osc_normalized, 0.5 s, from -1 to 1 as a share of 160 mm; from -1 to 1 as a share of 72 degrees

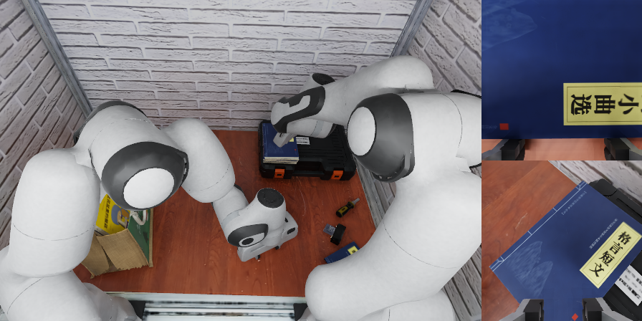R 578 -235 181, 15 15 -98, 71 -71 0, 29. L 217 -148 14, -12 -7 -99, 45 -89 1, 62. Camera -115 -40 891, 63 -1 -78, 1 -100 3

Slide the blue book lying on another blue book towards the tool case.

[0.000, 0.000, 0.000, 0.000, 0.000, 0.000, 0.23, 0.048, 0.021, 0.001, 0.000, 0.000, 0.014, -0.63]
